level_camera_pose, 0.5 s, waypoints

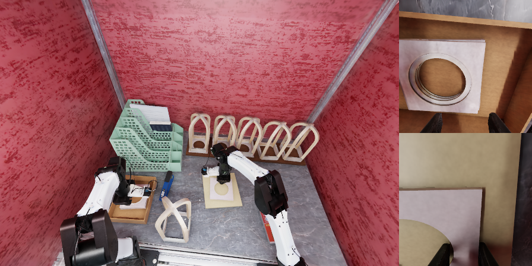R 151 851 455, 0 100 0, 7 0 100, 27. L -305 788 320, 0 100 4, 3 4 -100, 45. Camera 872, 2 72 69, 100 -3 0
R538713364500600500507500600027 L424697330500600504503504400045

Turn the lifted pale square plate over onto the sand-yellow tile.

R538712363499600500508500600000 L424698328500600500502500400045
